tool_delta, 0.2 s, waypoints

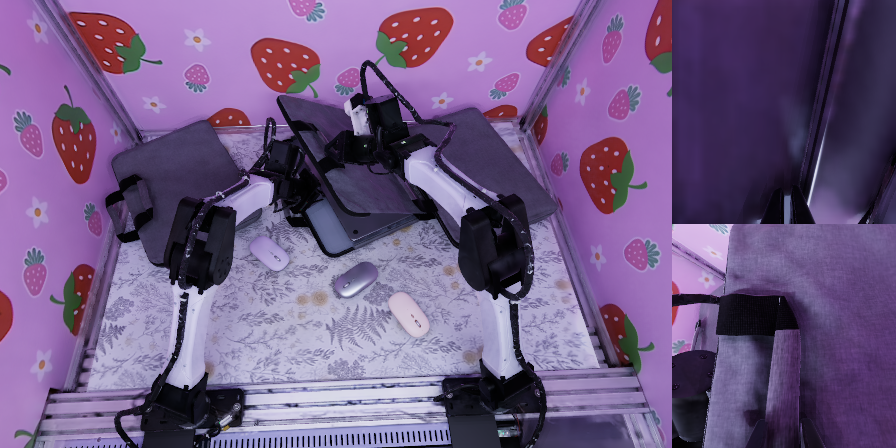R -19 725 609, -70 55 45, 71 61 35, 20. L -57 893 592, 54 77 34, 63 -64 44, 5. Camera 910, -1 87 49, 100 2 0

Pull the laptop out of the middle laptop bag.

R499497500503498499480 L494505507497501502510
